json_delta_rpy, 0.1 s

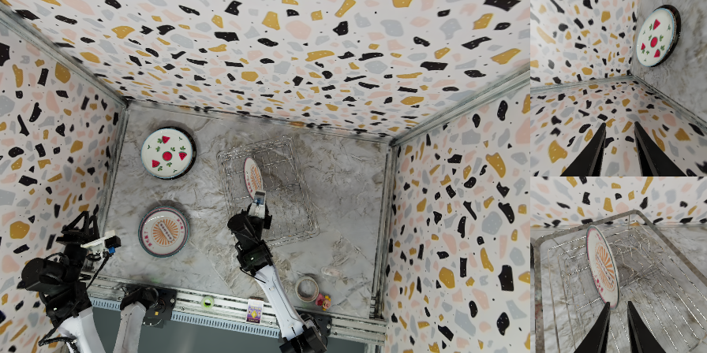R 426 -64 163, 76 -4 -65, -4 -100 1, 21. L 295 436 299, 92 11 -37, -37 -6 -93, 36. Camera 399 -89 1119, 12 2 -99, 16 -99 0

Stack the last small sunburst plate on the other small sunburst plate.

{"right": {"position": {"x": 1.2, "y": 0.0, "z": -1.3}, "grip": 0.22}}
